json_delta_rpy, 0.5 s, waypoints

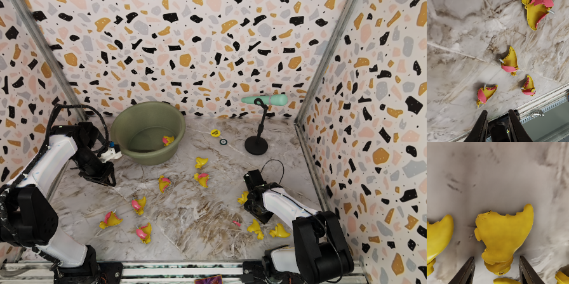R 203 -285 16, 16 -15 -97, -68 -73 0, 49. L 257 267 158, -8 -26 -96, -28 -92 27, 23. Camera -161 -72 876, 65 -4 -76, -2 -100 3

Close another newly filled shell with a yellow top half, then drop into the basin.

{"right": {"position": {"x": -0.1, "y": -0.4, "z": -0.2}, "rotation": {"roll": 0.0, "pitch": 0.1, "yaw": -0.1}, "grip": 0.54}, "left": {"position": {"x": -19.2, "y": 22.2, "z": -98.4}, "rotation": {"roll": -11.0, "pitch": 18.4, "yaw": -16.5}, "grip": 0.24}}
